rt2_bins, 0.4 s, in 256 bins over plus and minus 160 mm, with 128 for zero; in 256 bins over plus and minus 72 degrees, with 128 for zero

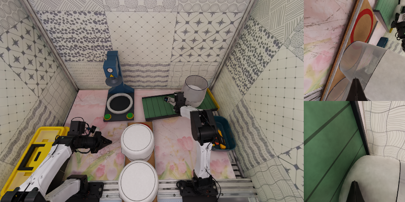R 560 -284 66, 77 -26 -58, 53 -26 81, 0. L 206 177 141, 25 -74 -62, 41 -50 77, 0. Camera -110 -44 889, 63 -2 -77, -2 -100 1

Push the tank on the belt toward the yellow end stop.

0 129 86 125 127 128 123 255 128 128 128 128 128 128 255
